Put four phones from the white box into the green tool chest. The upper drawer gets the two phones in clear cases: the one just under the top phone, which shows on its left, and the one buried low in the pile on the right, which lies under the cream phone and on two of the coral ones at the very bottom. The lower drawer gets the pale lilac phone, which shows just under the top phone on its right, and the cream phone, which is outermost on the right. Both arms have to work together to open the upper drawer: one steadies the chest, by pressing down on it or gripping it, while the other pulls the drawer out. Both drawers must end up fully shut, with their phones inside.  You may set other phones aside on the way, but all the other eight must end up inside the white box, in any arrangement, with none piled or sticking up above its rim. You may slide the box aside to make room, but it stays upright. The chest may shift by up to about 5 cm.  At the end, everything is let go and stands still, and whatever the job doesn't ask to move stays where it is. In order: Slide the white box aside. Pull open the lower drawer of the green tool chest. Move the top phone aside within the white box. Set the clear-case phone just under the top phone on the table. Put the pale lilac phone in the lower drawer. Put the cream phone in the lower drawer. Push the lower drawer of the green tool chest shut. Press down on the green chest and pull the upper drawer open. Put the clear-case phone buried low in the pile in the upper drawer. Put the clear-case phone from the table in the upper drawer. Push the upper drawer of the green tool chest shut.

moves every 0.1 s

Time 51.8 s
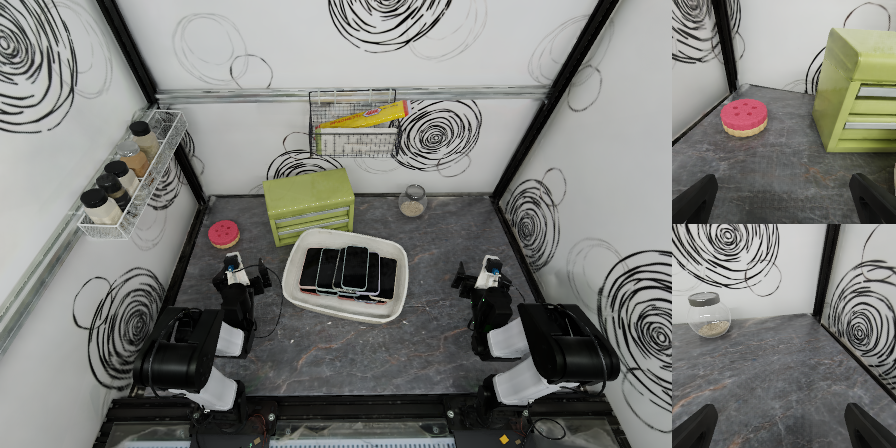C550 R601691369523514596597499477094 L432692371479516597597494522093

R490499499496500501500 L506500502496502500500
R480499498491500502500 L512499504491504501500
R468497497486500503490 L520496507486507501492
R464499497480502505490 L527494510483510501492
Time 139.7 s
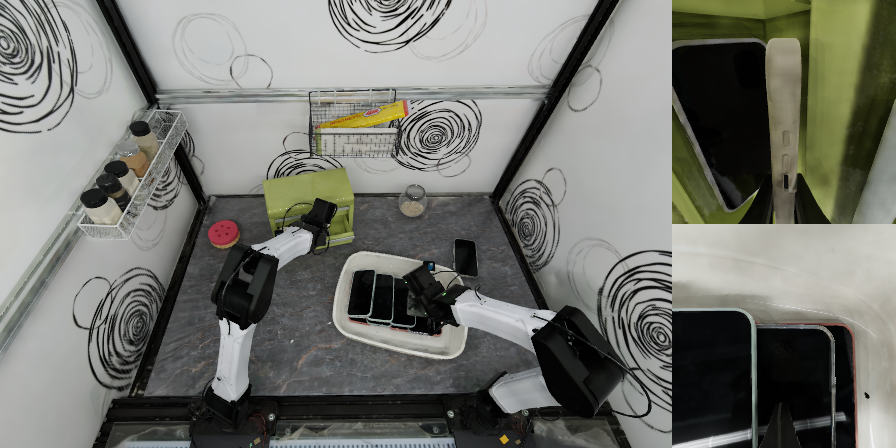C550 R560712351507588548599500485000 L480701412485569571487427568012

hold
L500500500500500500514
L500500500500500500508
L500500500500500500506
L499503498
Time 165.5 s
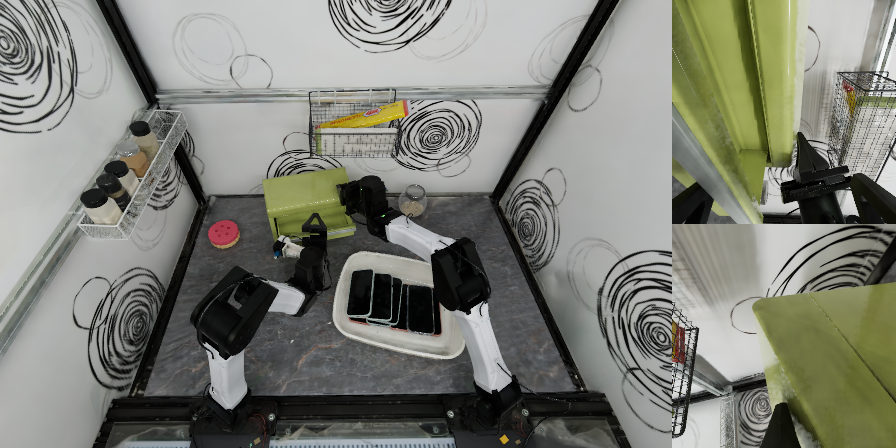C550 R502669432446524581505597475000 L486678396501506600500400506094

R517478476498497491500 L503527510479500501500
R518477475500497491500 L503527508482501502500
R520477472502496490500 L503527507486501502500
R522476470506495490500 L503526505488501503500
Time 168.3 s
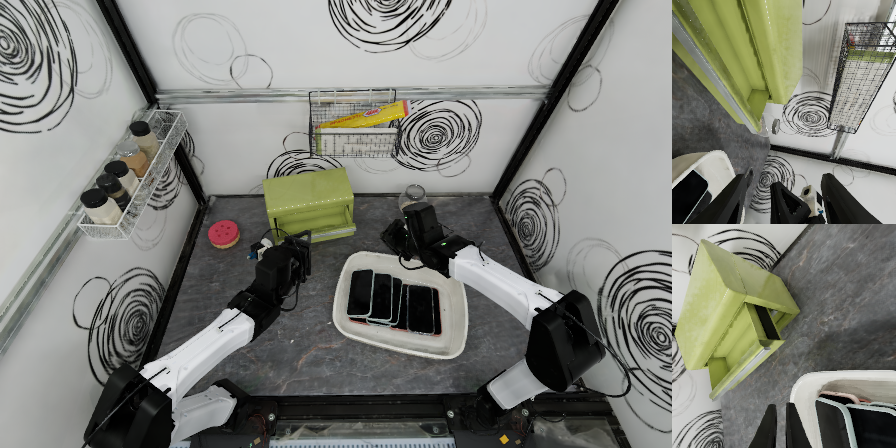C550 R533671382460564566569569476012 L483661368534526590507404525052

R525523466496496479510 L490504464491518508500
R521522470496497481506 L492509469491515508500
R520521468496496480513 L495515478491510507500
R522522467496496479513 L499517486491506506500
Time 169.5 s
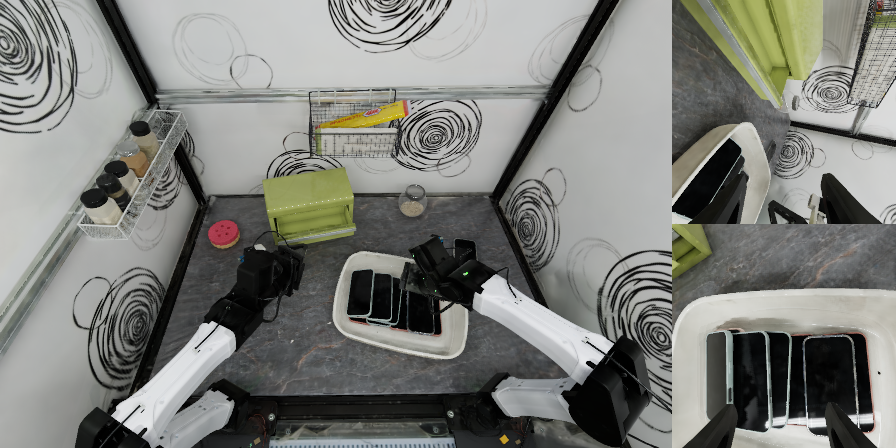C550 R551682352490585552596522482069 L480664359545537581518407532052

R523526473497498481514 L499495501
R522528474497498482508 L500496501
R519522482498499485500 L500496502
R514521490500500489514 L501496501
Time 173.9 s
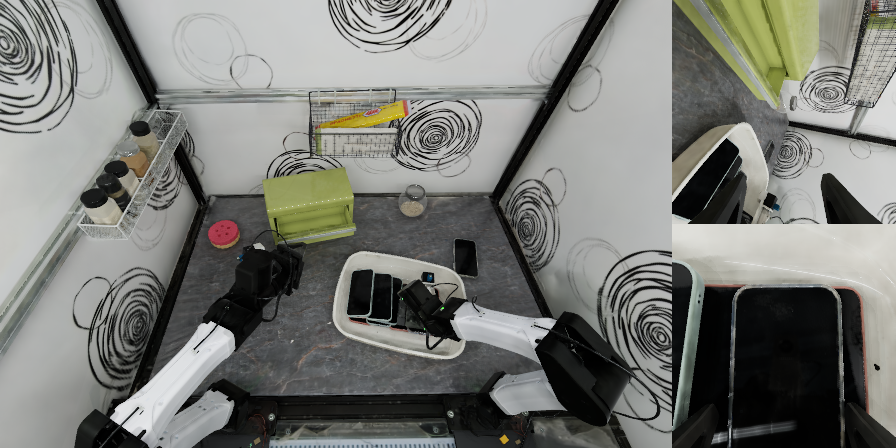C550 R559715344507587549599500485093 L480662359545536582517407532052

R500502499
R500502498
R500502498
R500502498
R500502498
R500502498
R500502498
R500502498
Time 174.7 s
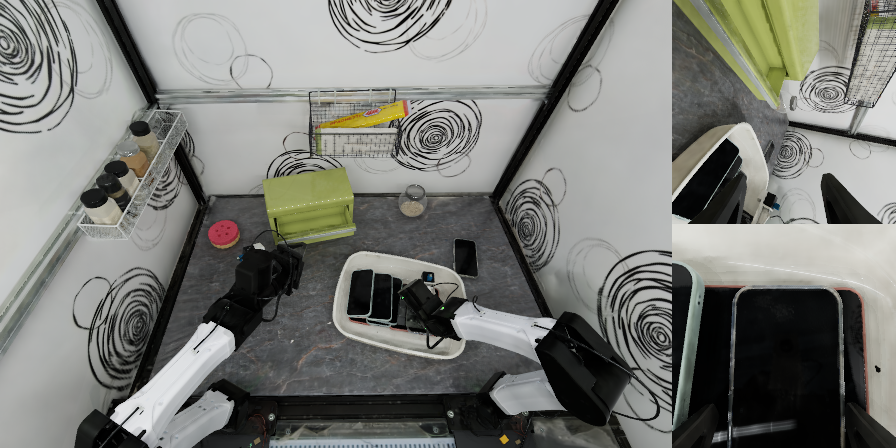C550 R559715345507587549599501485093 L480662359545536582517407532052

R501502498499500499463
R501502498499500499463
R502501498499500498479
R503501497499500498481
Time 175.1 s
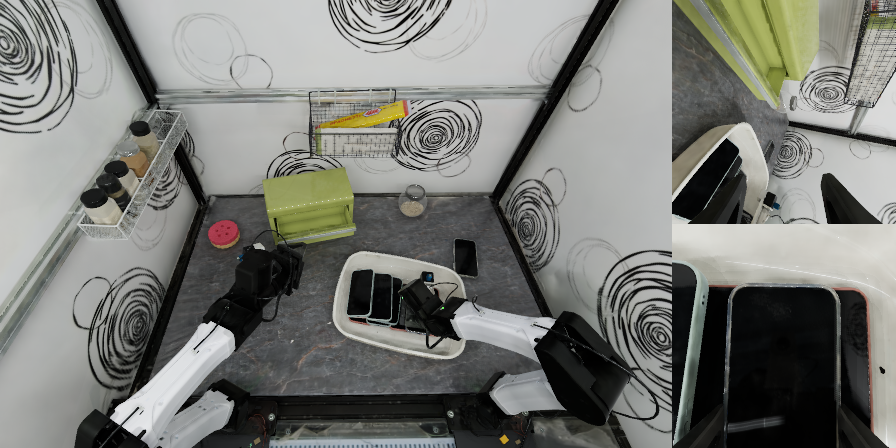C550 R558715345506587549599501486076 L480662359545536582517407532052

R503501497499500498481
R502501498499500498481
R502487498 L502507502
R502473499 L503514505
R502458498 L504520506
R499446501503500501490 L503524505
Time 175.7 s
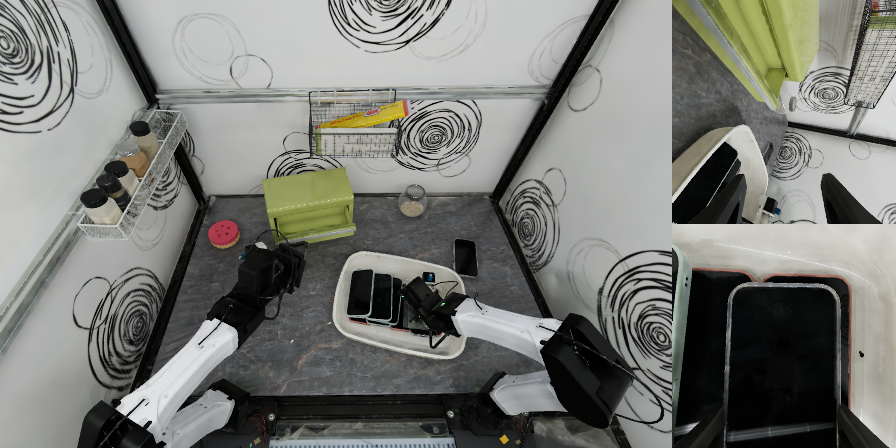C550 R561712341511590542599495486076 L481664361545535582517406531052

R495440507507501504490 L502524503
R485440513507496506490 L502517501
R478444516506492507490 L501511499
R475451516505490507490 L500509498
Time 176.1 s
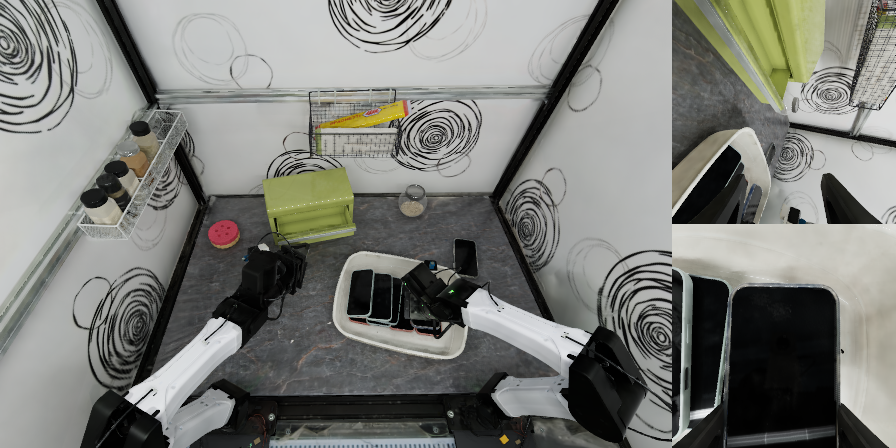C550 R558699343507590542599497490076 L482667362545535582517406530052

R467459521505486509490 L500510497
R461468525504482510490 L500512497
R466476523504485509490 L499512497
R462474526505483511490 L499511497
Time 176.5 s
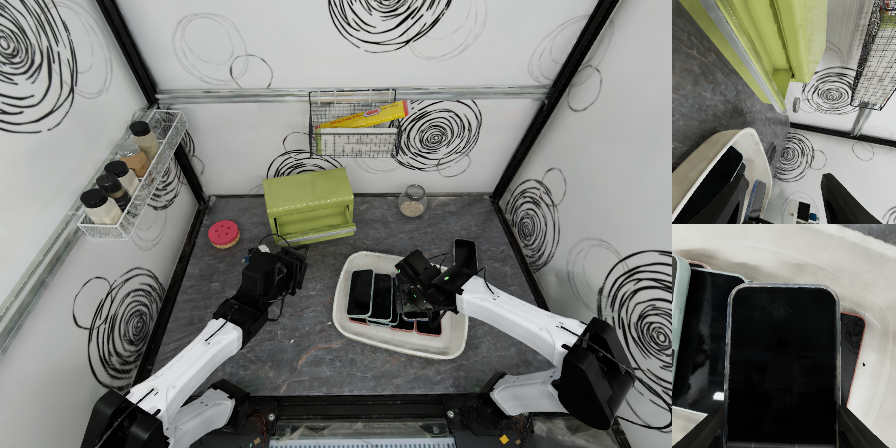C550 R550695345498593537600500506076 L482668362545535582517406531052

R458470531506481513490 L500506498
R463469530508485512490 L500503499
R458467532508483513490
R455467532508481514490
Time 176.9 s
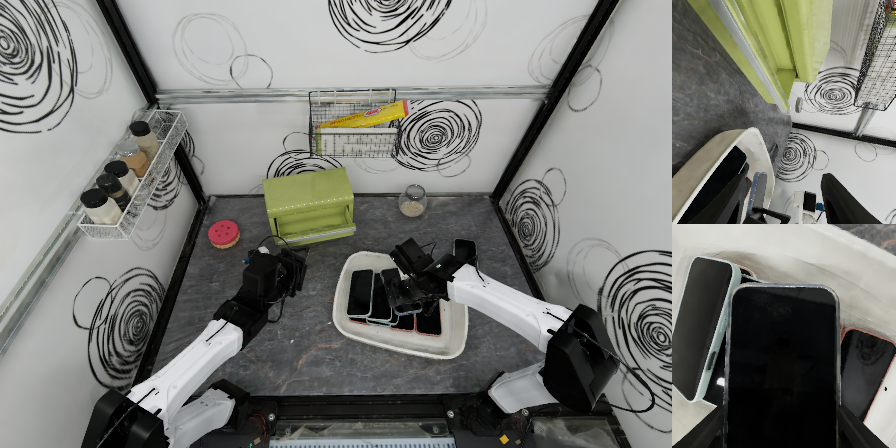C550 R542694349488594532597506522076 L481670361545536582517407532052

R460468530508485513490
R458467531508483514490
R455465532508481515490
R461466530508485514490
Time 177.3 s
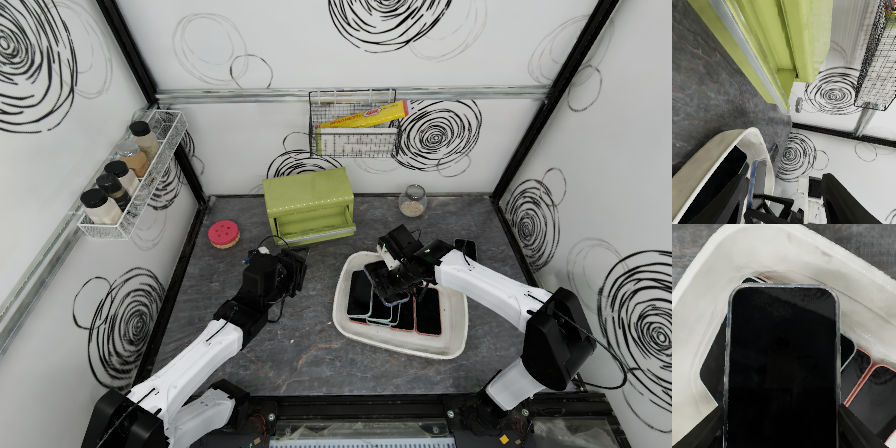C550 R532692354477594526592512537076 L481670361545536582517407532052

R459466530508483514490
R457465528506480514490
R462467526507484513490
R459466527506482514490
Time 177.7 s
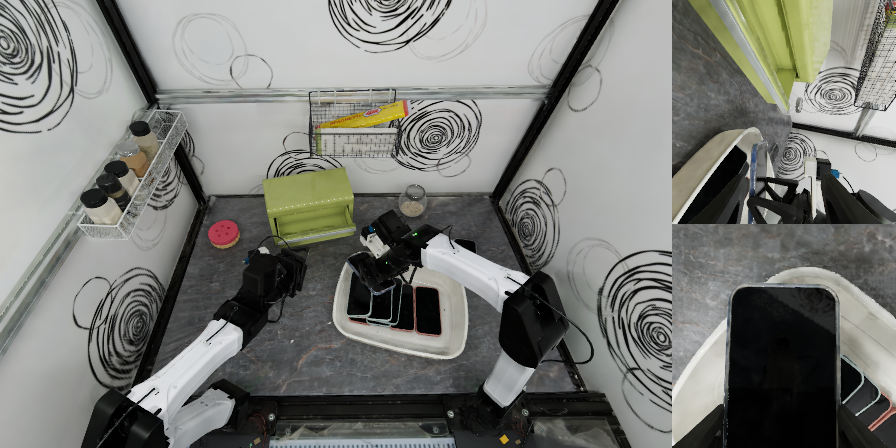C550 R523689359468593520584518550076 L481670361545536582517407532052

R458466525505480515490
R463466524506484514490
R461466524506482514490
R460465521504480514490
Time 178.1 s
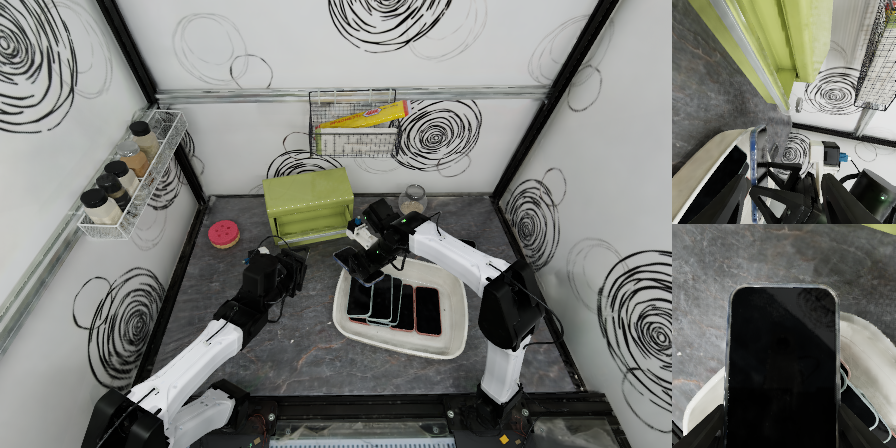C550 R514687364460591511574525563076 L481670361545536582517407532052

R464466520505484514490
R462467520504482514490
R462467517502480514490
R466467516503483513490
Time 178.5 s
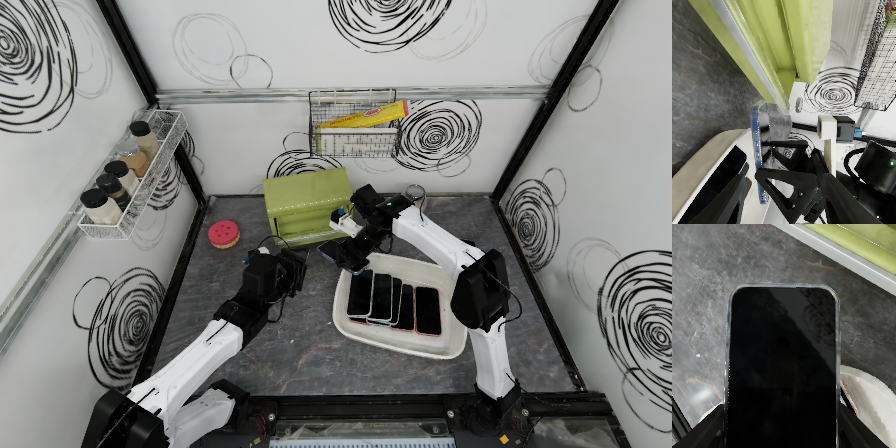C550 R504684371453588503561530573076 L481670361545536582517407532052

R466465502504485513490
R469463485502487511490
R471463488503490511490
R475467492504493511490 L504503507
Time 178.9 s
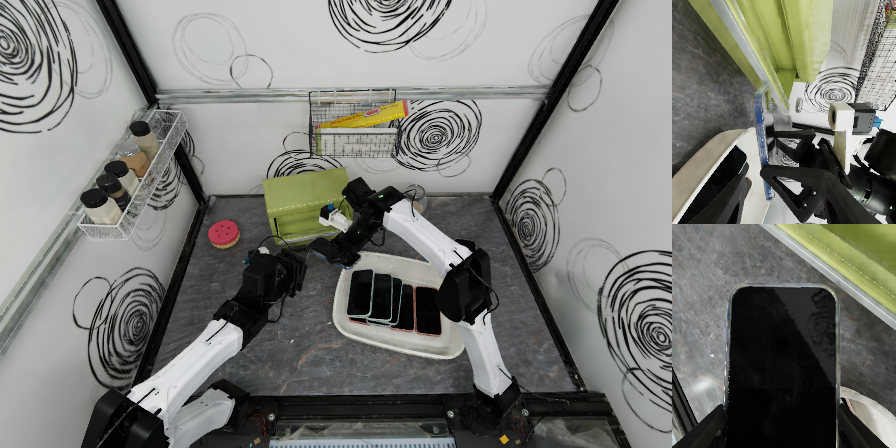C550 R499681370450587497553533578076 L481670362545536582517407532052

R483474495503495509490 L509506514
R488477499503497508490 L511509520
R487476503505498509490 L511506520
R487475503505498510490 L511497518503499499500
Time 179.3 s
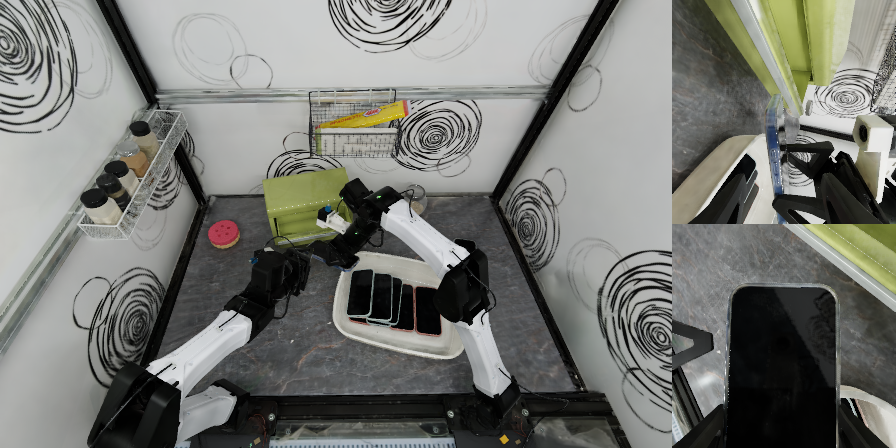C550 R498680368450586494551535579076 L483677365544540580519408536052

R488475504506498509490 L509488515505500498500
R490477504506499508490 L508486514505499498500
R492481503505499506490 L507486514504499498500
R496487501504499504490 L507489514504499499500
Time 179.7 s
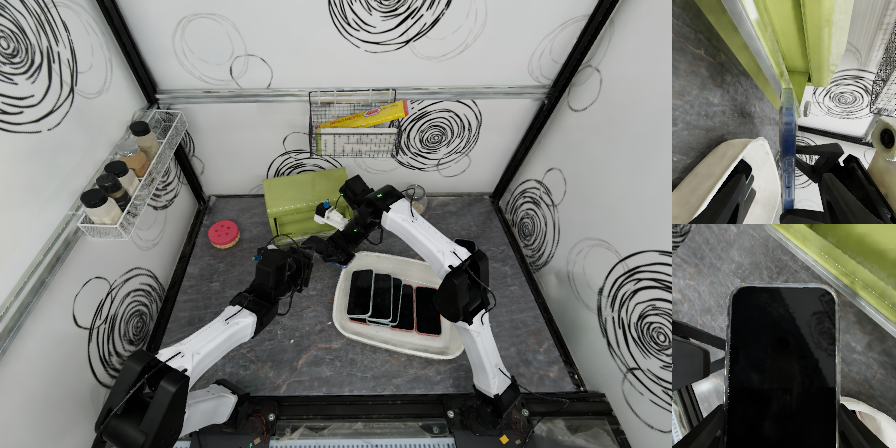C550 R495677369445583496548536580076 L485677368544539581518408534052

R498489499503500502490 L508491514503500499500
R500491499 L508492513503500499500
R501494499 L508492513503500499500
L506490510503500499500
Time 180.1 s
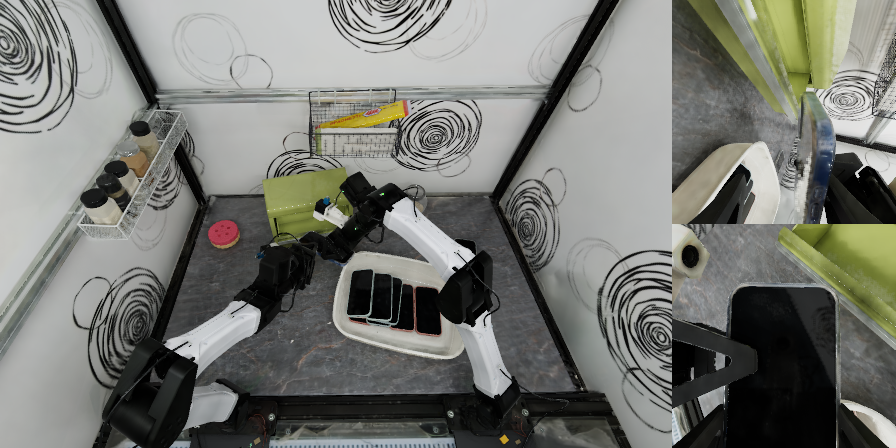C550 R495673369443582499547534582076 L486678371544539581518408534052

R502505500 L505489508503500499500
R502507500 L505488506503500499500
R502507500 L505489506503500499500
R502507500 L504489506
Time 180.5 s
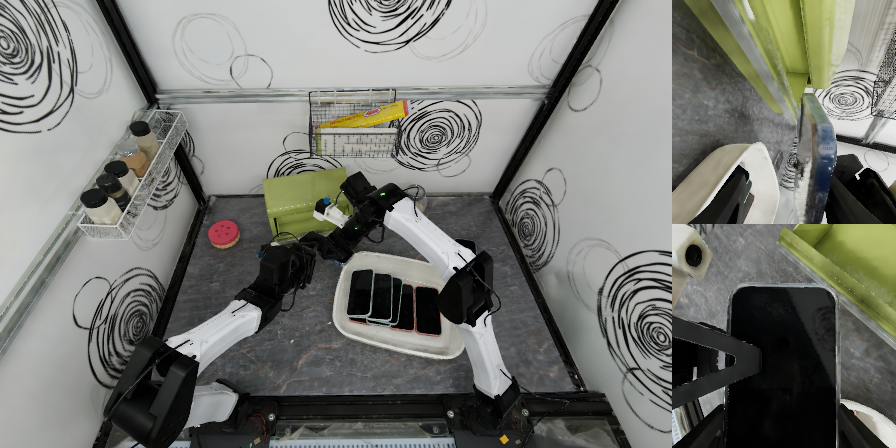C550 R495673369443582498547534581076 L486677371545538581518408534052

R501506500 L504490506
R501504501 L503492505
R501503501 L502496503
R501503501
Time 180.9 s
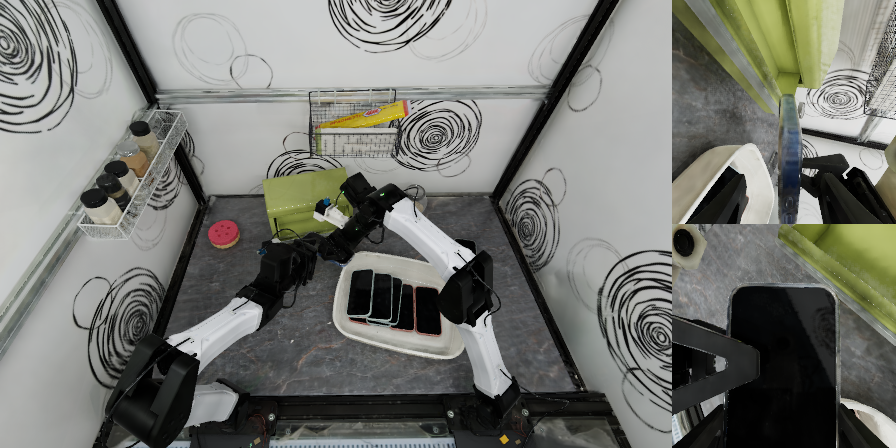C550 R495674369443582498547534581076 L487675372545536582517407532052

R501503501
R501503501
R500502501
R500502501
R500502501
hold
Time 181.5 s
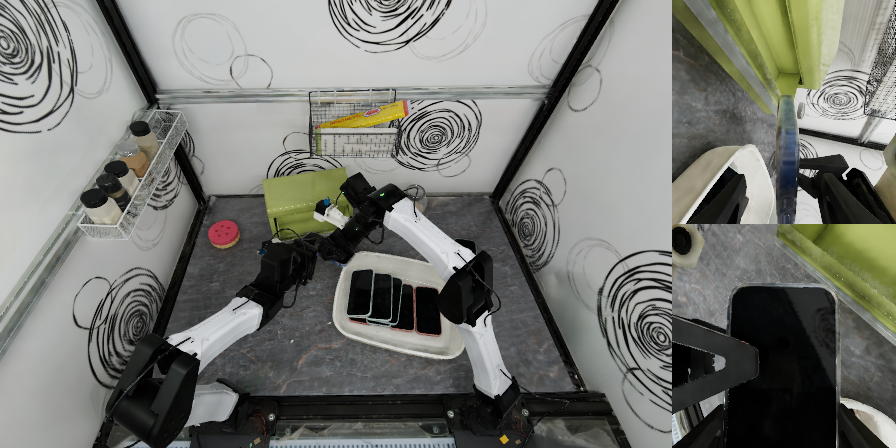C550 R495674369444583498547534581076 L487675373545536582517407532052

hold
L500500500500500500460
L500500499500500500460
L500500499500500500466
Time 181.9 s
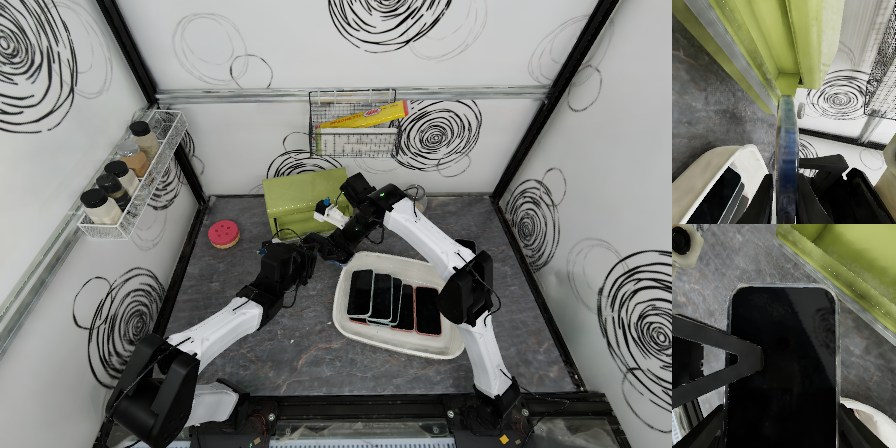C550 R495674369444583498547534581076 L487675373545536582517407532012

L500500499500500500487
L500501499499500500491
L500501499499500500491
L500501499499500500491
R500501501500499500519
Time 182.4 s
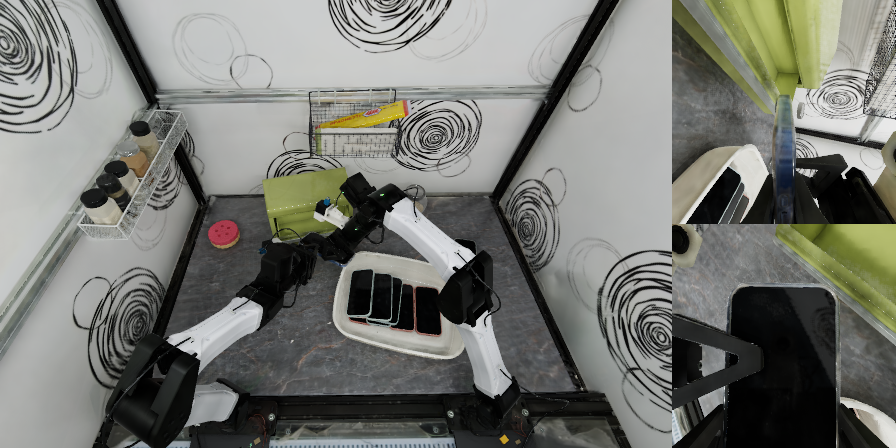C550 R495674369444583498548534581077 L487675373545536582517407531010

R500501501500499500519
R500501501500499500515
R500503500 L500495502
R501505499 L500492503503500498491
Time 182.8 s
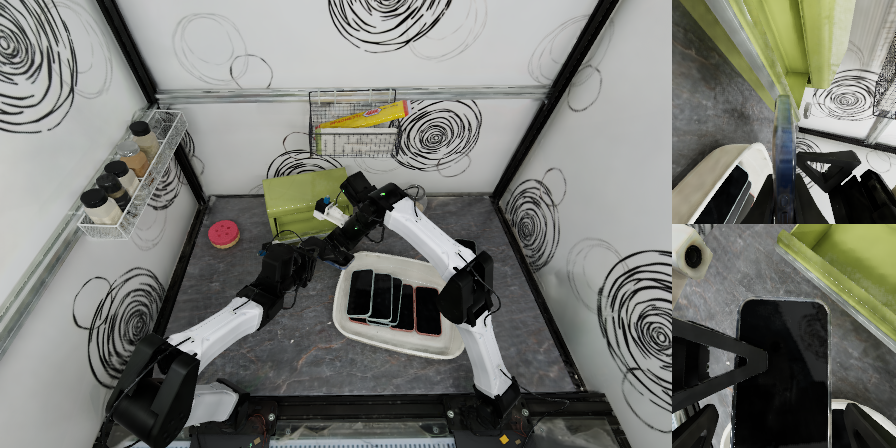C550 R495673369443582499547534581093 L487677372544539581519408535010

R501505499 L501492503503500498491
R512494499498500499500 L501492503503500498491
R522481499498501499500 L501492503503500498491
R520480498 L500492503503500498491
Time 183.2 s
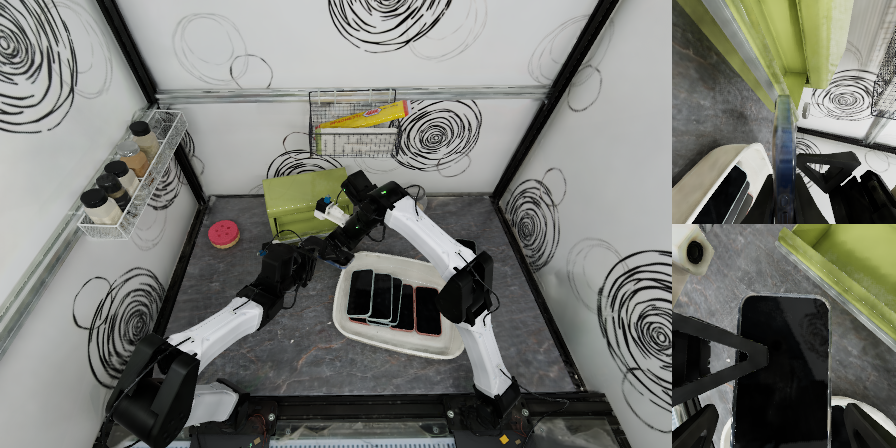C550 R496671369443582499547533582093 L487677372544538581518408534010

R531485501499506498500 L500494502
R541493501499510497500 L500496501
R550494501499513496500 L501498500
R538485505503511498500
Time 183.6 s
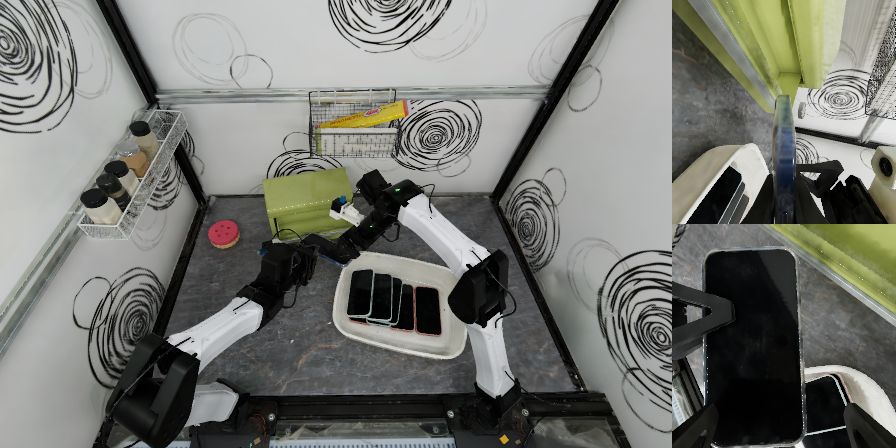C550 R507673370447585499554535577093 L488675372545536582517407532010

R536483510506513498500 L498498501498497501491
R538491510506514497500 L496497502496494501491
R547500509505517495500 L495496504494492502491
R539497510505515497500 L496498502495493502491
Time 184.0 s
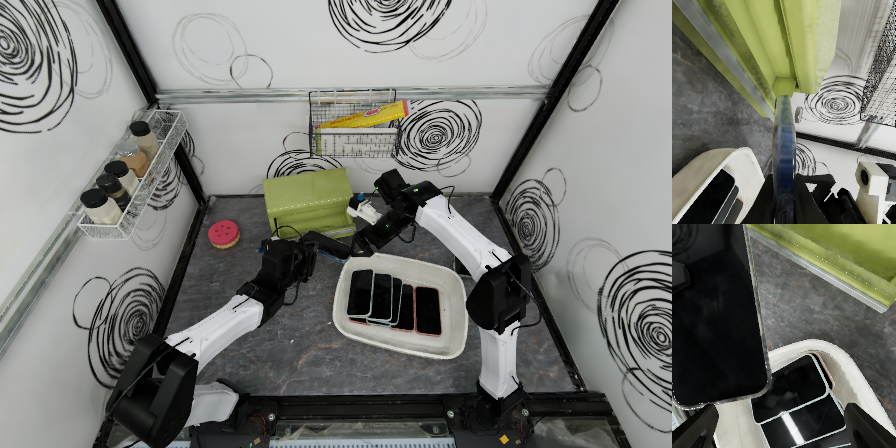C550 R518673372450586506563532571093 L487672374542536583515407533010

R539494513506516497500 L494501501492491503491
R539494513507516497500 L492504501489489504491
R547498511506518496500 L490502502487486504491
R539496510505515496500 L491503501489489504491
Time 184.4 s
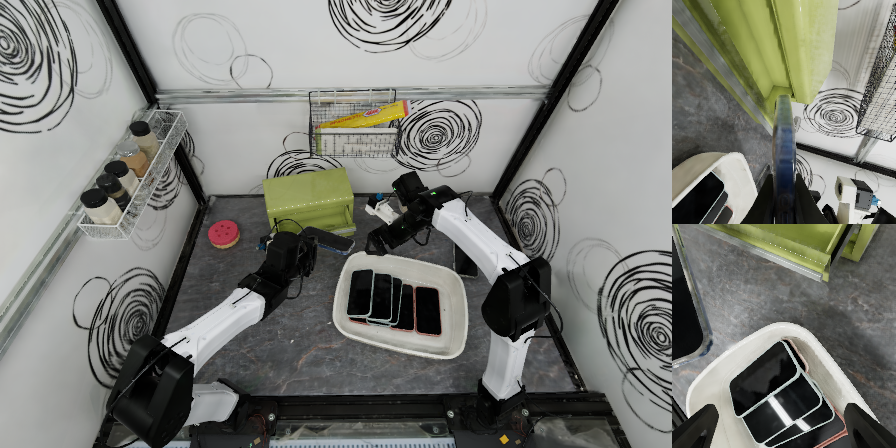C550 R529675375454588515573528562093 L487669376534540585511409539010

R540495511506516496500 L489508500488488504491
R540496511506516496500 L488511499486487505491
R548499508505518495500 L488510501484485506491
R540496509505516496500 L489508499487488505491
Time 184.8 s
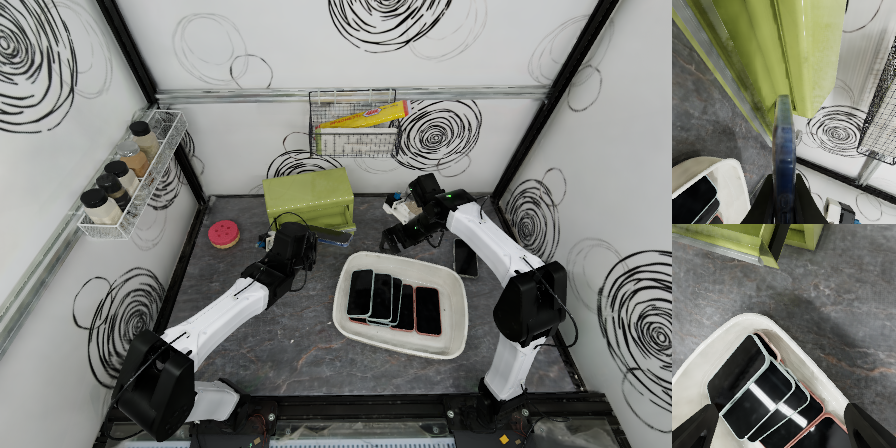C550 R540677378460589522582524553093 L485667378525548584507412547010

R541496509505516496500 L487508498487487505491
R541497509505516496500 L485510496486486506491
R548500508505518495500 L486508498484485506491
R541498507505515496500 L487508497487487506491
